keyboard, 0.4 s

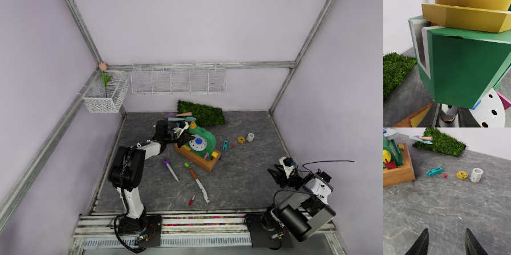R 415 758 341, -47 42 78, 85 0 52, 42. L 0 722 520, 94 22 27, 29 -8 -95, 21. Camera 888, 0 78 63, 100 0 0

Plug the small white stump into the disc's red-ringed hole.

L> d1 f1 x3
